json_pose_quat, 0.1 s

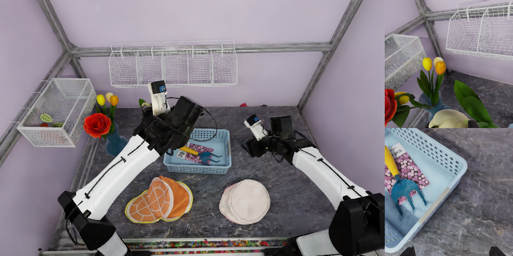R 389 -186 186, 58 41 -71, 57 -82 -1, 60. L 365 184 417, 80 56 -21, 51 -82 -25, 28. Camera -101 49 892, 63 0 -78, -2 -100 -1
{"right": {"position": [0.389, -0.186, 0.186], "rotation": [0.117, -0.882, -0.274, -0.366], "gripper": 0.060}, "left": {"position": [0.365, 0.184, 0.417], "rotation": [0.263, -0.767, -0.138, -0.569], "gripper": 0.028}}

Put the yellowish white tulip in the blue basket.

{"right": {"position": [0.386, -0.195, 0.191], "rotation": [0.106, -0.887, -0.260, -0.366], "gripper": 0.065}, "left": {"position": [0.360, 0.186, 0.359], "rotation": [0.198, -0.795, -0.193, -0.539], "gripper": 0.023}}
